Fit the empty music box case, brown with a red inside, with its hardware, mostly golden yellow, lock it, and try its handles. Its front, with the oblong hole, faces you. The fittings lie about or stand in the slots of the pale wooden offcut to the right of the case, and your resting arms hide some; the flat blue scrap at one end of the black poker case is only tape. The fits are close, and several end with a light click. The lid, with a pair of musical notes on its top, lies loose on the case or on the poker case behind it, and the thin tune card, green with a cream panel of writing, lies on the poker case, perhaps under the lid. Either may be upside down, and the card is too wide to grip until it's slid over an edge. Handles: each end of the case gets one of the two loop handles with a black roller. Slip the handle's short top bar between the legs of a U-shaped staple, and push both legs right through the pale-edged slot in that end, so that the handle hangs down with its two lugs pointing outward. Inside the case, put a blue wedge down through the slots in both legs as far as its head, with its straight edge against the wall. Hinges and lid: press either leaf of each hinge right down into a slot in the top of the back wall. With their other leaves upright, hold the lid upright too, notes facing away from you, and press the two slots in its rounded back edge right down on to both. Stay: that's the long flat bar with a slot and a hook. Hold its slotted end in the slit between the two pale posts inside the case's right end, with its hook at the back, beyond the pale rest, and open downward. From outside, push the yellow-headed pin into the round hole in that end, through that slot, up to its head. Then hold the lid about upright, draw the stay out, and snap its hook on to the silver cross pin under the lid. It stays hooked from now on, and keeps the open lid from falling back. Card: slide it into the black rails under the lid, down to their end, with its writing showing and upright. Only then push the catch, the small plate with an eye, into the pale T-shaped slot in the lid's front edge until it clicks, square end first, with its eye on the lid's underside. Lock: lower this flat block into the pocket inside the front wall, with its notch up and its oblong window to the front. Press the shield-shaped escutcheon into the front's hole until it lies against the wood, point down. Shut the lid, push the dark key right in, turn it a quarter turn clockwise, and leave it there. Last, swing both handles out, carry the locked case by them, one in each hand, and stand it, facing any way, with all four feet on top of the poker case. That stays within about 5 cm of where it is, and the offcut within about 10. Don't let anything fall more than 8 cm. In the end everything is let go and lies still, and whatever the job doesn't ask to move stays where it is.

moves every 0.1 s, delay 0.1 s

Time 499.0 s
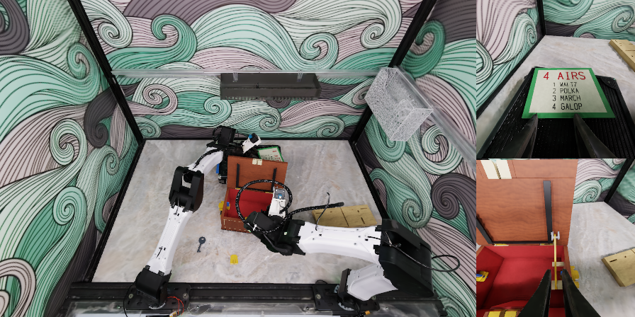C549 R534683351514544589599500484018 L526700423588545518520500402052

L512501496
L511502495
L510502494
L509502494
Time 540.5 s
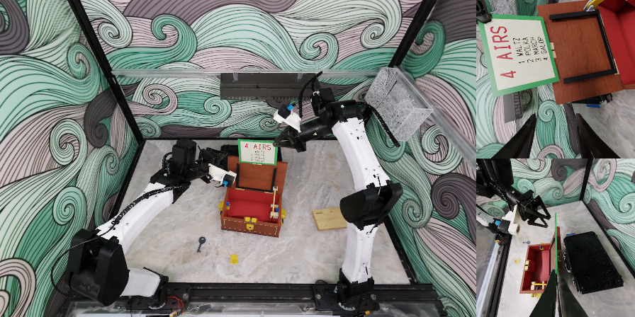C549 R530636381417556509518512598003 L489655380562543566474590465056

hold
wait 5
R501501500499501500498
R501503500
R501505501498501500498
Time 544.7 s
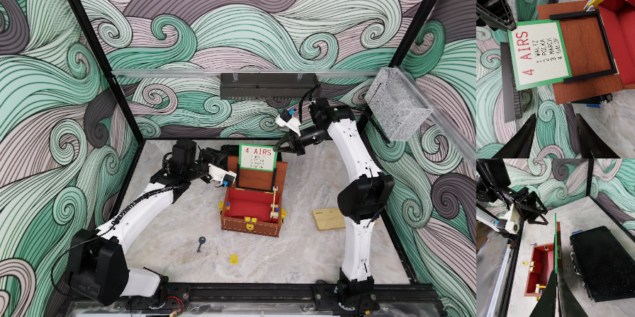C549 R532645383413549499515529594003 L489655380562543566474590465056

R501497500
R501497500
R501497500
R500497500
R500497500
R500497500
R500497499
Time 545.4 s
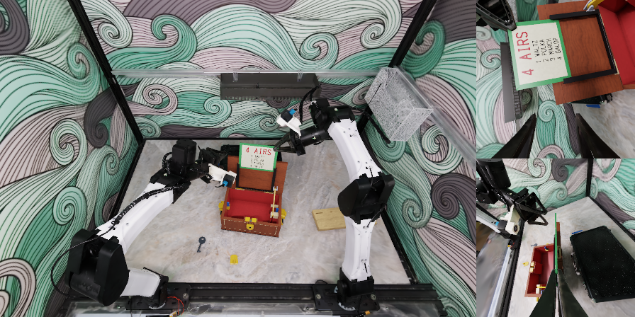C549 R532645384412548499516530594003 L489655380562543566474590465056

R500497499
R500497499
R500496499
R500496499
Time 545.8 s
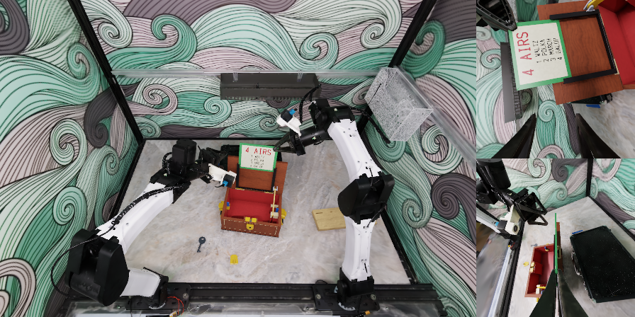C549 R532645384412548499516531594003 L489655380562543566474590465056

R500501498500500500498
R499506497498500500498
R498511496497500500498
R497516495495499500498
R497517494495499500498
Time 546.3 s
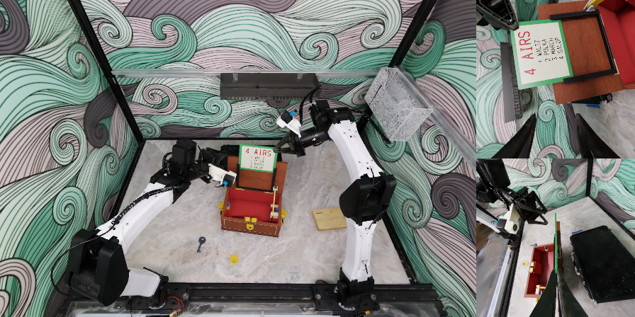C549 R532646383412548499516531594003 L489655380562543566474590465056

R497516494496499500498
R497513494
R497507495
R497507496
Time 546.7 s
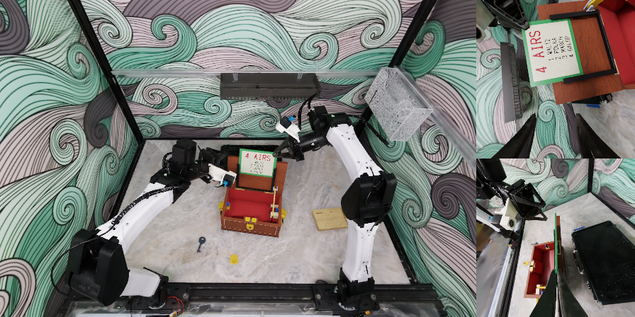C549 R532651382412547498515533593003 L489655380562543566474590465056

R498509496
R498511495
R498512495497500500498
R497510496
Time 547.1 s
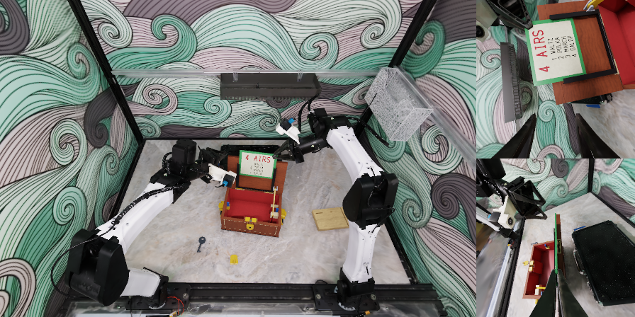C549 R532653381412547498515533593003 L489655380562543566474590465056

R498507497497500499498
R498505497
R498504497
R498504497497500499498
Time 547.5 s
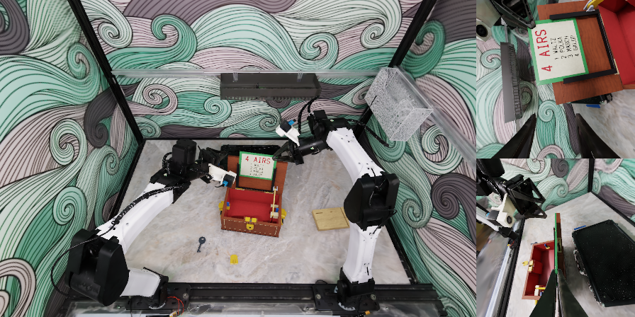C549 R532654381411546498515533593003 L489655380562543566474590465056

R498504497
R498504498
R498504498
R499503498
R499503498
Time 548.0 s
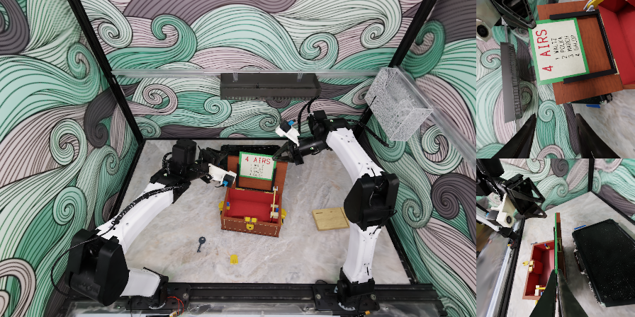C549 R532654381411546498516534593003 L489655380562543566474590465056

R499502498
R500502499
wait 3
R499503499
R499505498500500499498
R499505498500500499517
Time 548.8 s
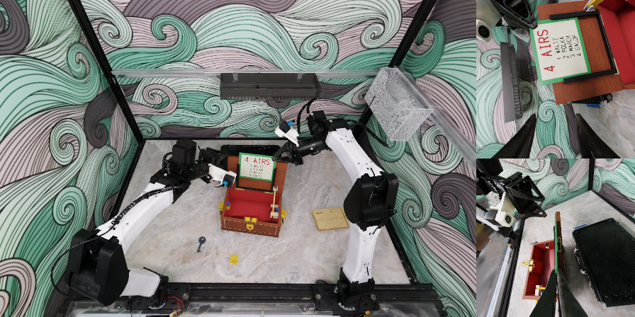C549 R531655381412547497516534593003 L489655380562543566474590465056

R499502498500500499517
R500500499500500499513
hold
hold
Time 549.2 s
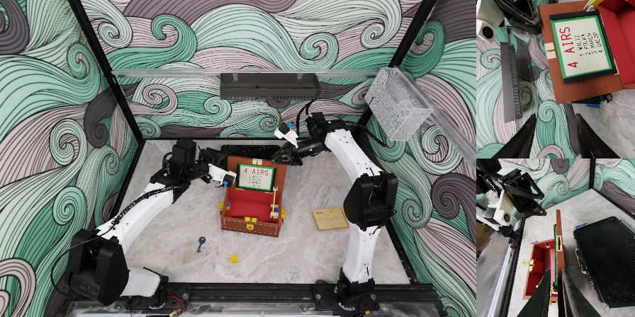C549 R531656380412547497515535592019 L489655380562543566474590465056

hold
R509495501
R515491501
R519489502
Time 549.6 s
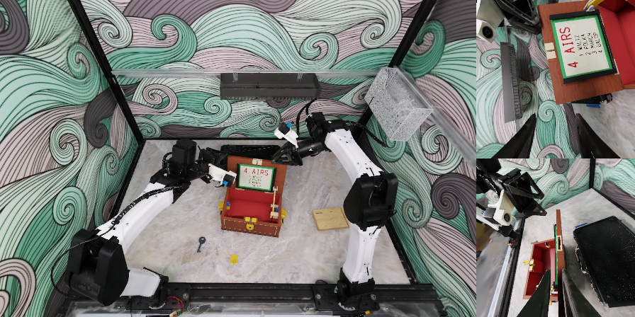C549 R531655380412548497515535592019 L489655380562543566474590465056

R517494502
R516501502
R513504501
R512503502
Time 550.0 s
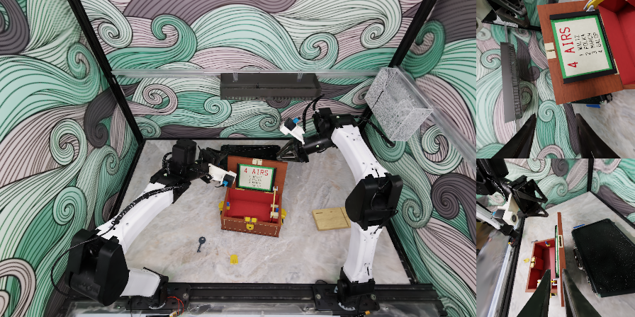C549 R536651380412548498516532593019 L489655380562543566474590465056

R513501502
R512501502
R512501502
R511502502
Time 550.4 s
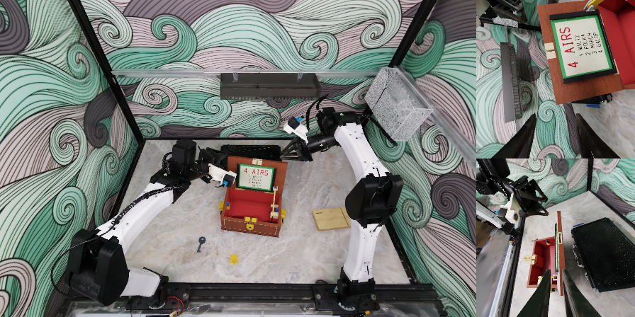C549 R539650380413549498516532593019 L489655380562543566474590465056

R508503502
R506504502
R504505503
R504505503
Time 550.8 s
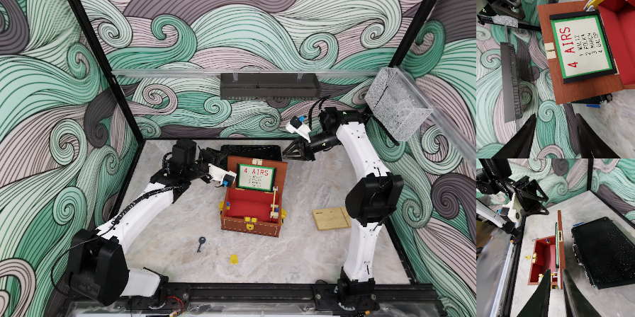C549 R540649380413549498516533593019 L489655380562543566474590465056

R504505504
R504505504
R503504504
R501502502
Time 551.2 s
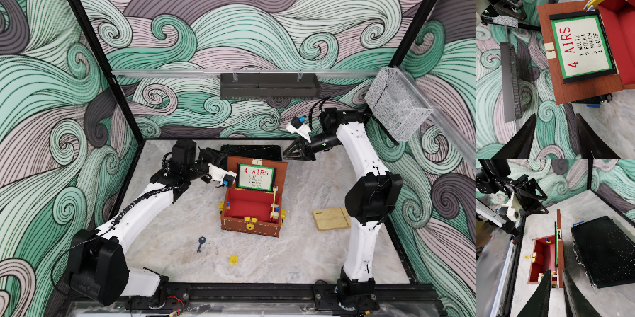C549 R541650380413549497516534593019 L489655380562543566474590465056

hold
R499497499
R499497499
R499498500
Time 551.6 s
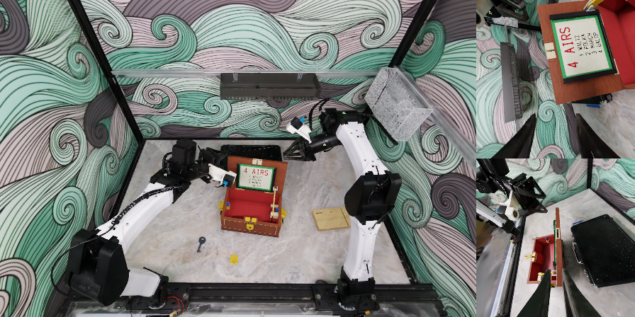C549 R541651381413549497516534593019 L489655380562543566474590465056

R499498500
hold
hold
hold
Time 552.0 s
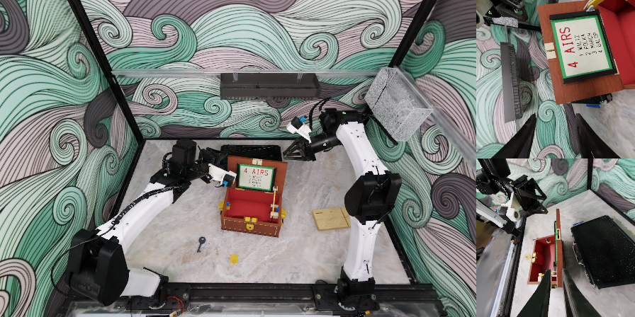C549 R541651381412548497515534593019 L489655380562543566474590465056

hold
L500499499493498497500
L500498498486495493500
L502497495480493490500
L503498492476492489500
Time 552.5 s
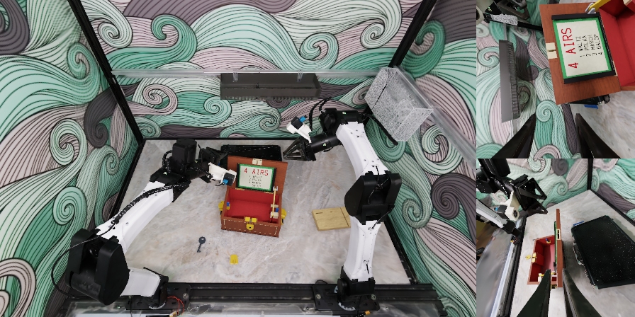C549 R541651381412548497515534593019 L489654380561545565478589460056

L503504488473491489500
L502508485472490489500
L503512481471489490500
L504513478471489490500
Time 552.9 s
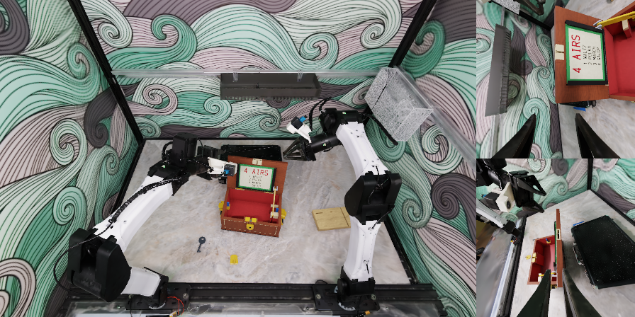C549 R541651381412548497515534593019 L489653378560552561491580441056

L504513477471488491500
L503514477471486492500
L502515475472485493500
L502517473472484494500
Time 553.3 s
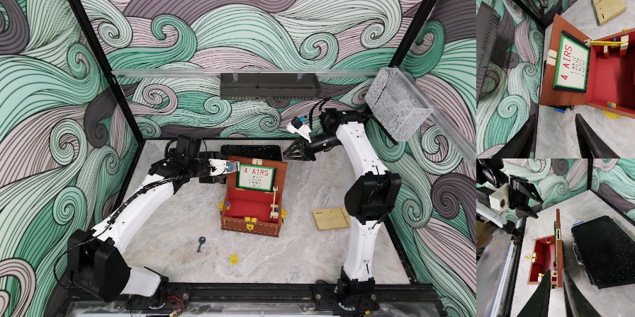C549 R541651381412548497515534593019 L490656372559561553505563422056

L501518471473482494500
L500517470474481495500
L500517468475480496500
L498518466476480497500
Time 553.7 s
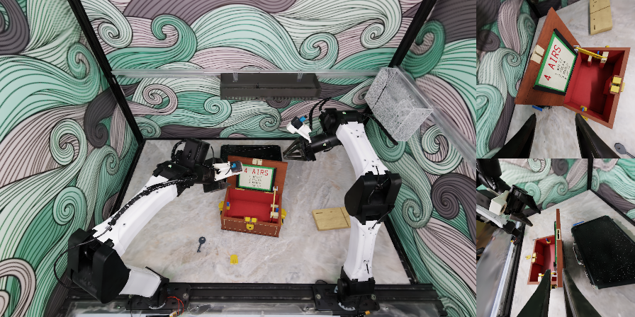C549 R541651381412548497515534593019 L493661364556570545520541411056

L498522463476479498500
L496526462476478499500
L496529461476476500500
L496529462477475501500
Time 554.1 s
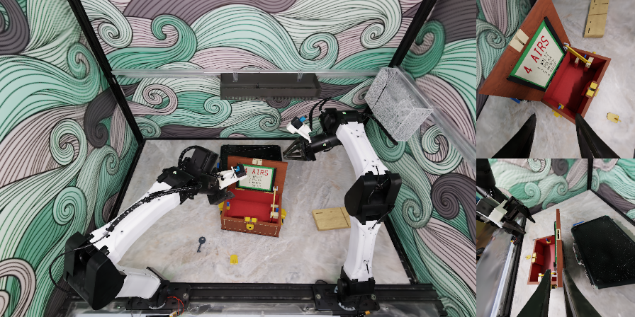C549 R541651381412548497515534593019 L495666354551577538536521409056

L496529462479474502500
L495530463480474502500
L494531463481473503500
L493531464482472504500
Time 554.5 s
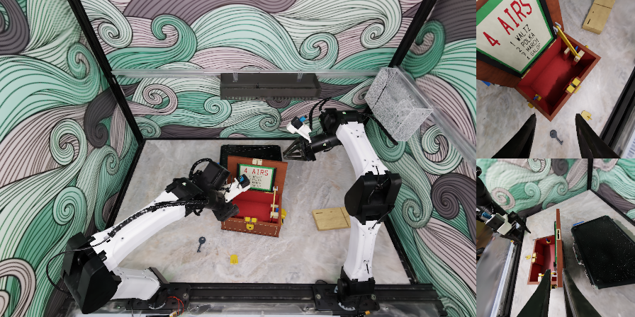C549 R541651381412548497515534593019 L497674342543585531554503416056

L493531465484471505500
L493532466485470505500
L492532469487469506500
L491533471488468507500
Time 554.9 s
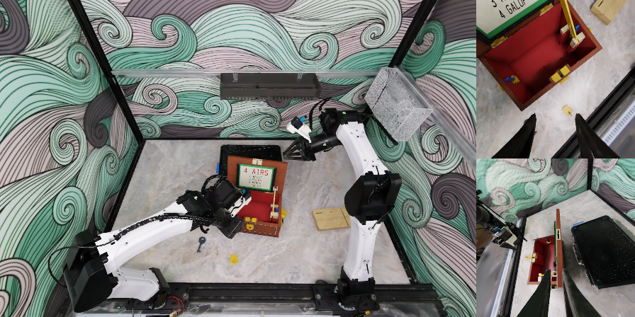C549 R541651381412548497515534593019 L498683330534591525571492430056

L491534473489468508500
L490538475490467509500
L488538478492467510500
L488536481494467510500
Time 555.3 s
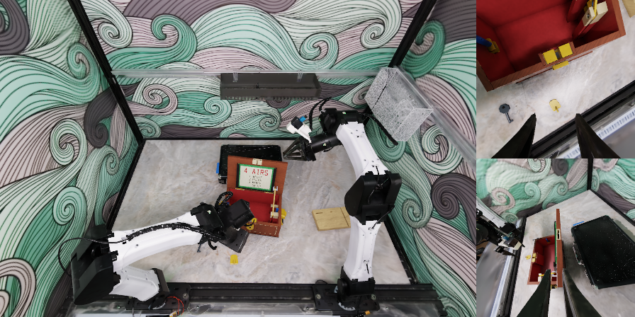C549 R541651381412548497515534593019 L500692321524595522587489452056

L488525490497475508500
L488522493499476508500
L488521496501477508500
L488521495501479508500
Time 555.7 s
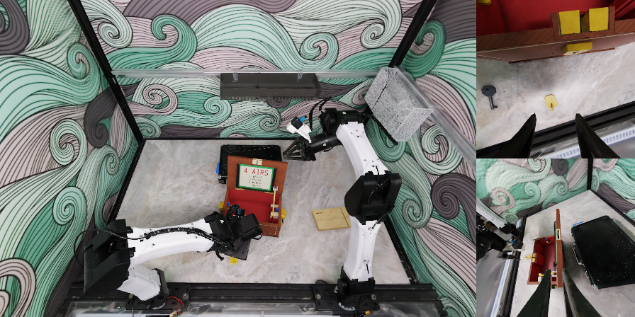C549 R541651381412548497515534593019 L500700316514597521596492474056

L488520497501483508500
L487517500502486507500
L486516501502489507500
L486516500502491507500
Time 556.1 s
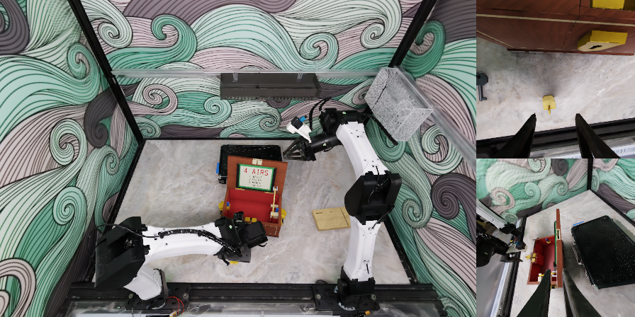C549 R541651381412548497515534593019 L500704315508597521599494489056

L486515500502493507500
L486515499502494507500
L486515499502494507500
L486512500502495507500
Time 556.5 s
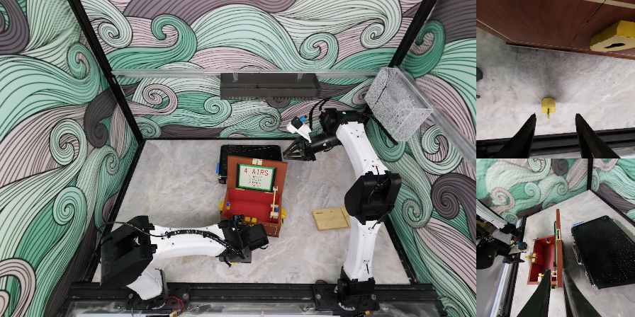C549 R541651381412548497515534593019 L500708315506597522600495496056

L486509500502497507500
L486506501502498507500
L485505500502499507500
L485505500502499507500
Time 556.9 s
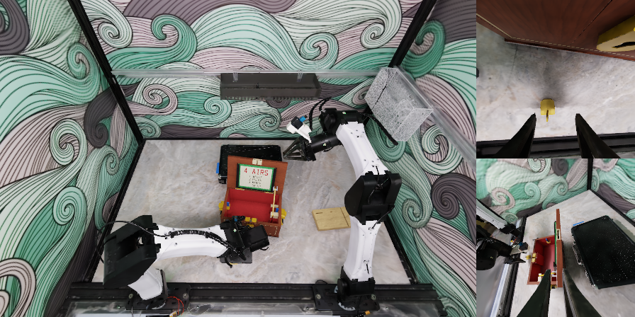C549 R541651381412548497515534593019 L500709315505597522600495498056

L485505500502499507500
L486505500502499506500
L489504499501500505500
L493502499500500504500
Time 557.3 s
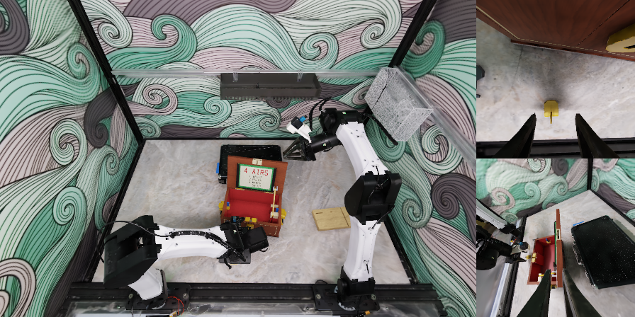C549 R541651381412548497515534593019 L498710315502597524600498499056

L496500500
hold
L501498500
L502498500
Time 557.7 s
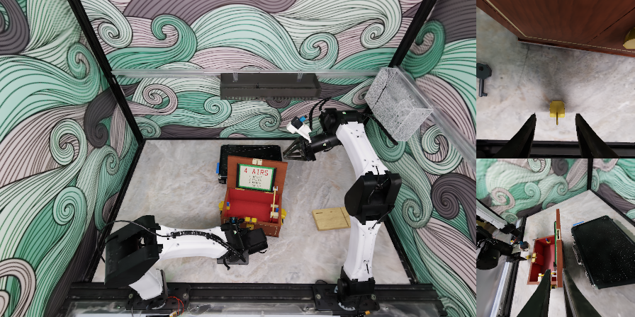C549 R541651381412548497515534593019 L496710315498597524600502499056

L503498501
L503498501
L503498501
L503498501
L503498501
L503498501
L502499500
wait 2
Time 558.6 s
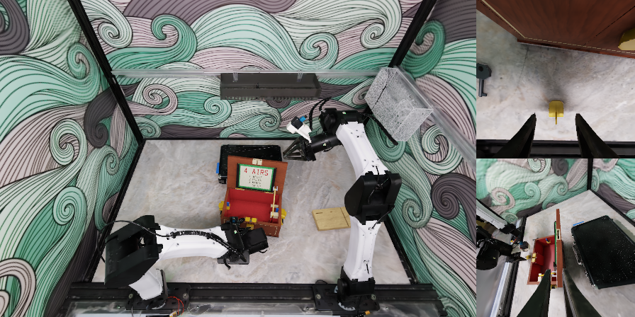C549 R541651381412548497515534593019 L497710315499597524600501499056

hold
L500506501
L500511502501499499500
L500514502
L498517501
L497517501
L497515500
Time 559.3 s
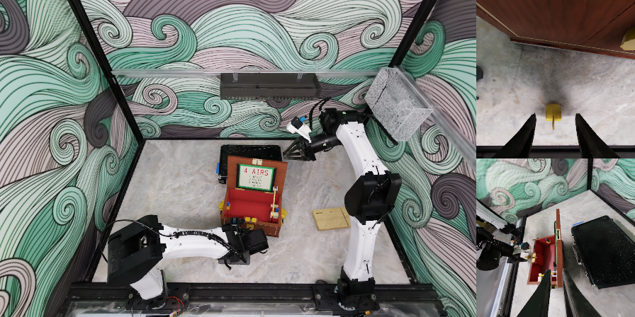C549 R541651381412548497515534593019 L498712315500597525600500499056

L497515500
L496515500
L496514500
L496511500
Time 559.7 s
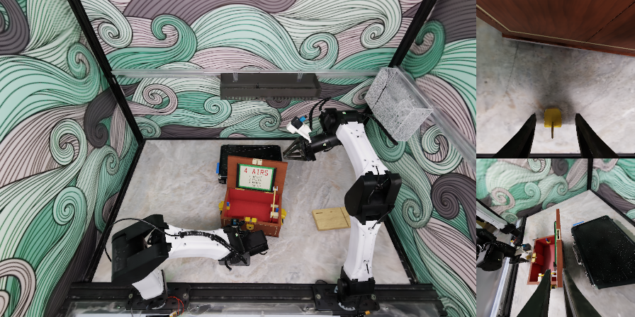C549 R541651381412548497515534593019 L498715315501597525600500499056

L496508500
L495506500
L494506499
L494505499
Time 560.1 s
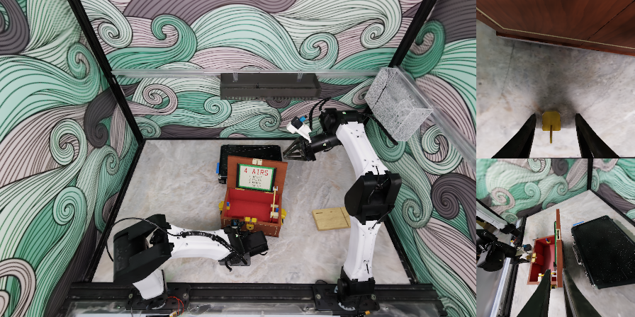C549 R541651381412548497515534593019 L498717315501597525600499499056

L496503500
L498501501
L498501500
L498501500
L498501500
L498501500
L498501500
hold
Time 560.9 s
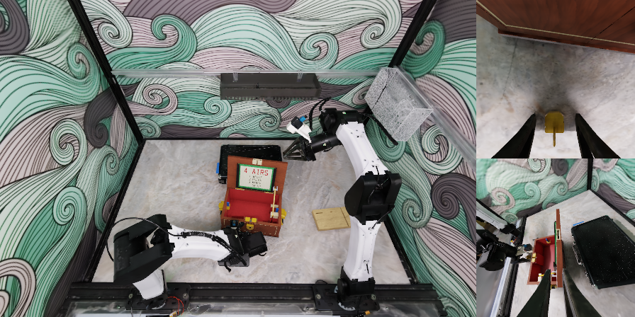C549 R541651381412548497515534593019 L497717315500597525600500499056

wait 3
L499501500499500501460
L499501500499500501460
L500501499499500500462
L500501498499500500476
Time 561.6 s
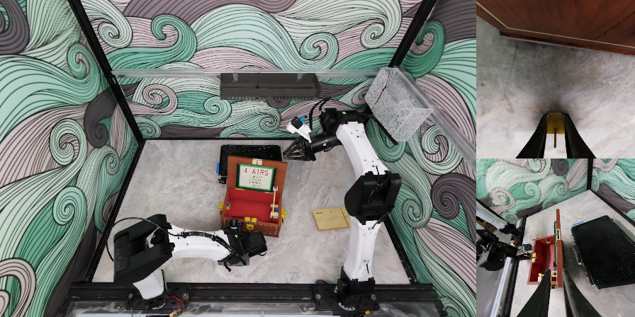C549 R541651381412548497515534593019 L497717316500597526600500499025

L499501498499500500476
L499501498499500500476
L499496498
L499491498
L499486498
L499482498
L501482499
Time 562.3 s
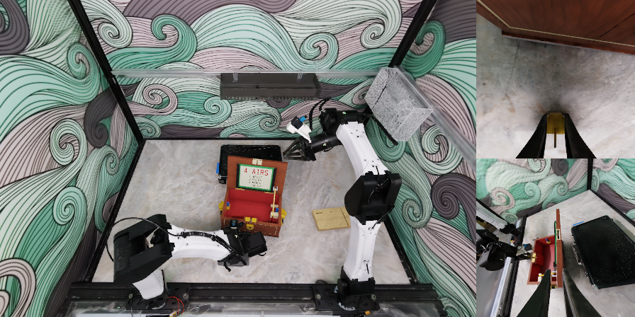C549 R541651381412548497515534593019 L496717315498597525600502499025

L505482501
L510483502501500496490
L513483503501500494490
L514483504502500494490
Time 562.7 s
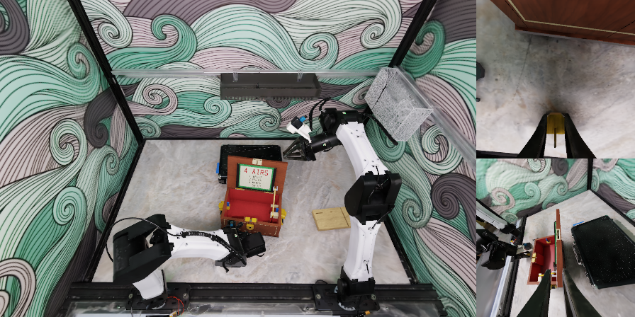C549 R541651381412548497515534593019 L493717315494597523600506500025

L514483504502500494490
L513485503502500494490
L508490502501500496490
L502497500
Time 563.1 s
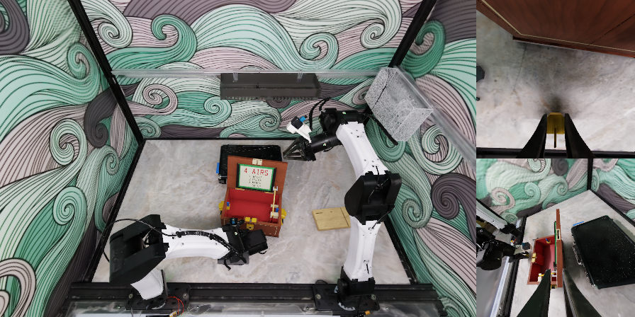C549 R541651381412548497515534593019 L497713316499597525600501500025

hold
hold
hold
L503486504506504496490
L505472508511508491490
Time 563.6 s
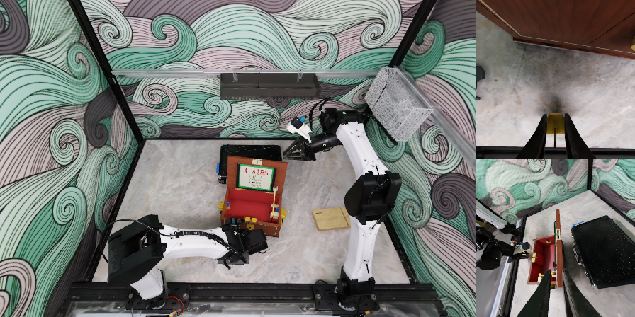C549 R541651381412548497515534593019 L497712316500597525600500500025

L507456520517511489490
L506449531521512489490
L507449540523511493490
L510448546524510495490
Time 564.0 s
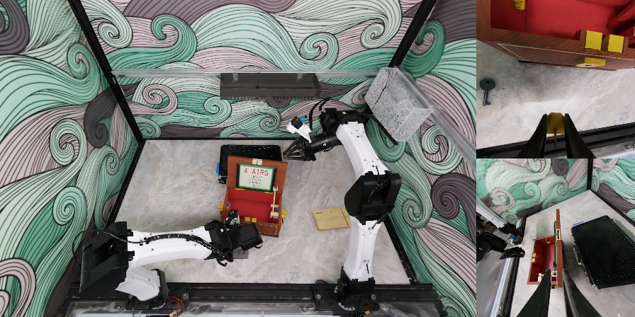C549 R541651381412548497515534593019 L499699320515592536599487491025

L515444551524509495490
L518441554524508495490
L518441555524507495490
L519441556525506496490
